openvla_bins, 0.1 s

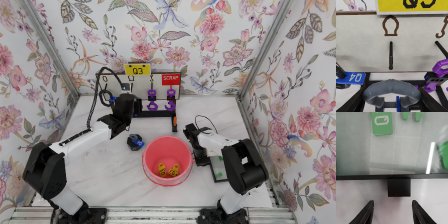R 178 244 896, 26 58 78, 9 79 -61, 54. L -183 -60 853, -4 -51 86, 100 -2 3, 75. Camera 880, 1 -64 -77

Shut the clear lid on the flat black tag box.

128 128 128 128 128 129 150 128 128 128 128 128 128 90
